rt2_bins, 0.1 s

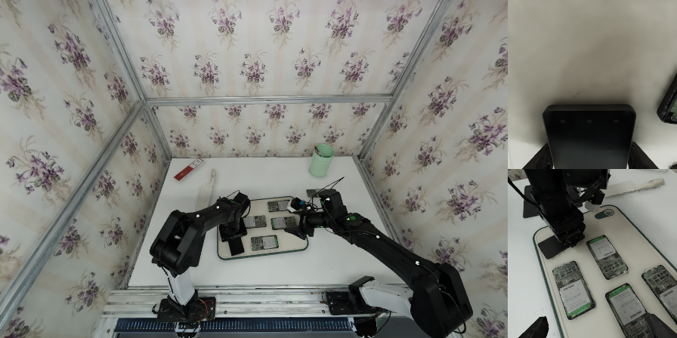R 253 -84 170, 29 78 -55, 94 -35 -1, 76. L 259 144 24, -1 1 -100, 27 -96 -1, 57. Camera -123 60 899, 67 -2 -75, -4 -100 -1

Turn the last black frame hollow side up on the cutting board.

0 127 129 128 128 118 132 42 128 128 138 128 127 128 110
